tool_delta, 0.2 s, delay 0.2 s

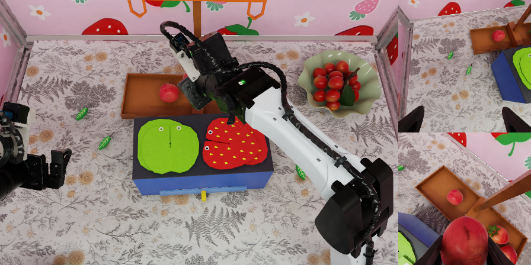R -15 649 440, -34 73 59, 77 -15 62, 50. L -310 604 250, 12 71 70, 98 1 -17, 96. Camera 867, -1 90 43, 100 1 0

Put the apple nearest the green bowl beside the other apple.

R541483549506509486495 L500500500
